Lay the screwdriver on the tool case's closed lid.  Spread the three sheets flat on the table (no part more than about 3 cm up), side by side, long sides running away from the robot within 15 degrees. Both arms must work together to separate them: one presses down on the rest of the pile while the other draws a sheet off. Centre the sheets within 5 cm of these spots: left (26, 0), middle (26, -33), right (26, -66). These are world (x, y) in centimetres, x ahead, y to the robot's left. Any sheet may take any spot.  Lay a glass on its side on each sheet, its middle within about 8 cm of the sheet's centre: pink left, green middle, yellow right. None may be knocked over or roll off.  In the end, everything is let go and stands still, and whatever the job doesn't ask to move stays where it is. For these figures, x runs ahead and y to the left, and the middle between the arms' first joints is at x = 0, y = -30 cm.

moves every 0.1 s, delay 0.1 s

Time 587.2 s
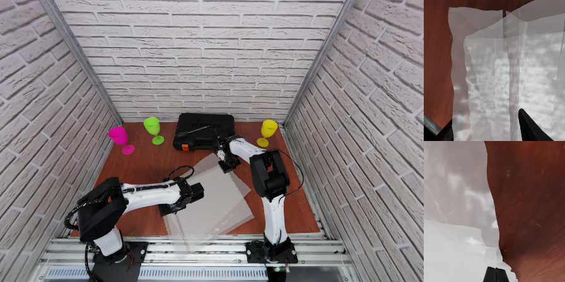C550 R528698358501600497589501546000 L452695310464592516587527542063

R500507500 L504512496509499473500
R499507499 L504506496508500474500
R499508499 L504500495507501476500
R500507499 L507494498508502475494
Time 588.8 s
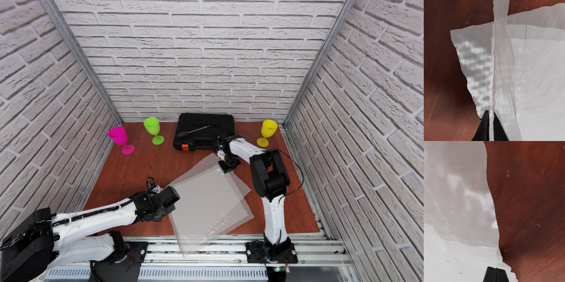C550 R528698358501600497589501546000 L453694311503595531588483544004

R500508499 L498501497498500504500
R500508499 L498501497
R500507499 L498501497
R500508499 L498501497
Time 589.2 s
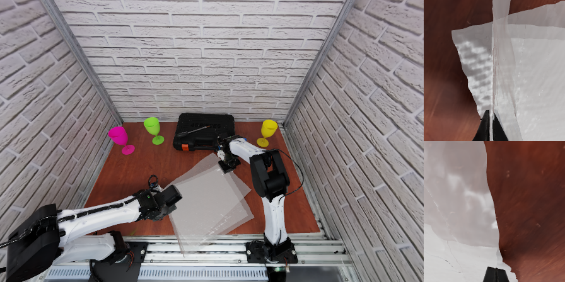C550 R528698358501600497589501546000 L453694310501595530588485544003

R500508499 L498501497
R500508499 L498501497
R500507500 L497501498
R500508499 L497501498
R500508499 L497501498
R500508499 L497501499
R500507499 L497501499
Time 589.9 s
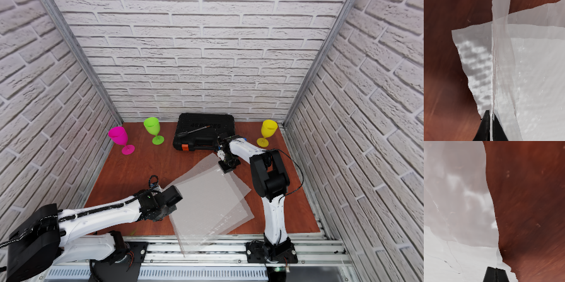C550 R528698358501600497589501546000 L453694310501595530588486545003

R500507499 L497501499
R500508499 L497500499
R500508499 L498500499
R500507499
R500507499 L499500500500500501515
R500507499 L498500500500500501515
R500508499 L495497498499500502513
R500507499 L494492495498500502500
